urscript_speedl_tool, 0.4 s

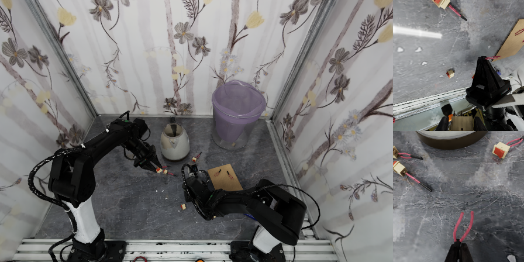R -9 819 372, -30 69 66, 94 12 31, 5. L -153 714 403, 59 76 -28, 78 -44 44, 21. Camera 864, 2 76 65, 100 -2 0

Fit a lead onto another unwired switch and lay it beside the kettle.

speedl(in_tool([-0.031, -0.086, 0.050, 0.11, 0.49, -0.65]), a=5) # right
rq_move(255) # right
speedl(in_tool([0.028, 0.026, 0.014, 0.04, -0.04, -0.17]), a=5) # left
rq_move(255) # left
